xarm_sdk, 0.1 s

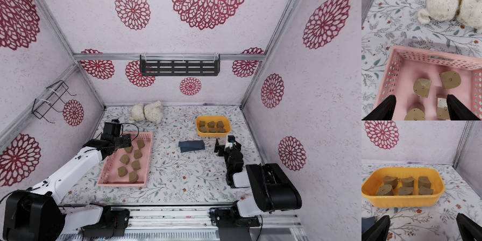R 364 -308 107, 98 -6 -19, -5 -100 5, 88. L 354 285 144, 62 13 -77, 17 -98 -3, 67. Camera -52 -41 799, 64 -1 -77, -1 -100 0
right.set_servo_cartesian([364.0, -308.4, 106.7, 166.3, -78.7, 10.6])
right.set_gripper_position(850)
left.set_servo_cartesian([354.0, 284.5, 144.0, -177.7, -39.4, 8.5])
left.set_gripper_position(652)

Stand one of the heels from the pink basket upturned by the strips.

left.set_servo_cartesian([326.7, 252.4, 136.0, -178.3, -23.8, 7.4])
left.set_gripper_position(649)
